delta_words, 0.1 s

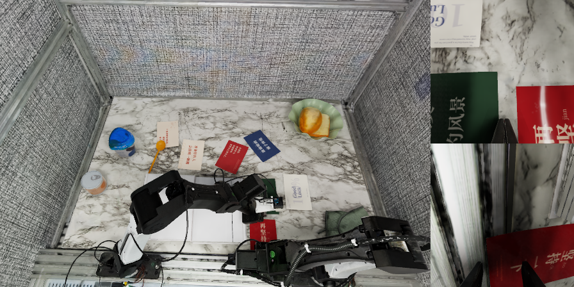R 153 915 163, 0 97 24, 4 -24 97, 38. L 173 919 312, 63 78 -2, -5 1 -100, 0. Camera 933, 0 83 56, 100 0 0

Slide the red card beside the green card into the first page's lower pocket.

R right 8 down 2 away 7 tipright 1 open 2 L left 6 down 9 near 4 tipnear 1 tipleft 2
